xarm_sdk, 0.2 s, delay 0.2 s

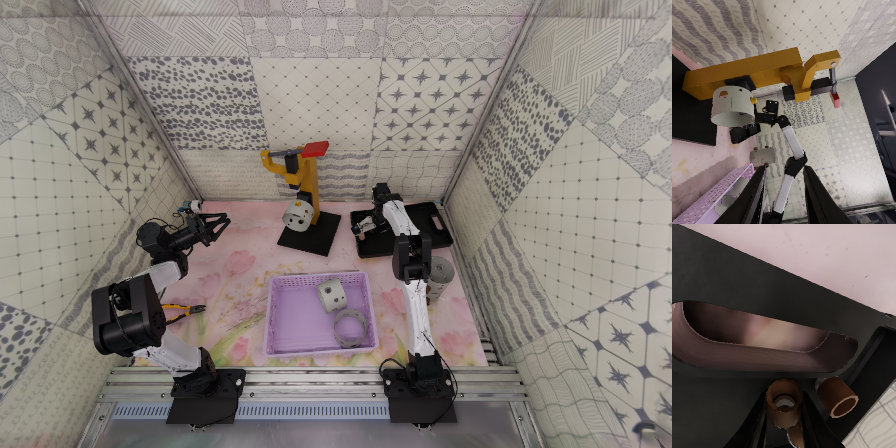R 568 -224 27, 29 11 -95, 85 43 31, 27. L 399 284 280, 56 -82 7, -19 -5 98, 32. Camera -118 -60 895, 63 -1 -78, 0 -100 1
right.set_servo_cartesian([568.1, -224.3, 26.9, 162.2, 1.8, 116.3])
right.set_gripper_position(249)
left.set_servo_cartesian([398.9, 284.4, 280.0, 86.0, -10.9, 35.0])
left.set_gripper_position(297)

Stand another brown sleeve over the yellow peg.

right.set_servo_cartesian([559.5, -220.9, 58.6, 159.9, -0.2, 114.6])
right.set_gripper_position(0)
left.set_servo_cartesian([398.8, 284.1, 280.1, 86.0, -10.8, 35.0])
left.set_gripper_position(293)
